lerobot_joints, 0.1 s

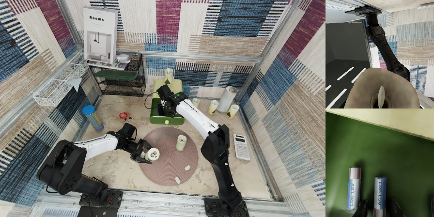R joints 38 129 130 -60 7 20, 444 25 173, 46 21 -86, 32 -95 -7, 30. L joints -21 83 39 -27 85 -99, 163 65 164, -32 -94 -7, 93 -33 13, 52. Camera -99 6 817, 66 3 -75, 7 -100 1
{"right_j1.pos": 38.1, "right_j2.pos": 128.5, "right_j3.pos": 129.7, "right_j4.pos": -60.2, "right_j5.pos": 7.4, "right_j6.pos": 19.5, "right_grip.pos": 32, "left_j1.pos": -21.1, "left_j2.pos": 83.1, "left_j3.pos": 38.6, "left_j4.pos": -27.1, "left_j5.pos": 84.7, "left_j6.pos": -99.3, "left_grip.pos": 56}

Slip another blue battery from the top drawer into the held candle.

{"right_j1.pos": 38.0, "right_j2.pos": 128.5, "right_j3.pos": 128.9, "right_j4.pos": -58.9, "right_j5.pos": 7.6, "right_j6.pos": 19.4, "right_grip.pos": 33, "left_j1.pos": -21.1, "left_j2.pos": 83.1, "left_j3.pos": 38.6, "left_j4.pos": -27.1, "left_j5.pos": 84.7, "left_j6.pos": -99.3, "left_grip.pos": 12}
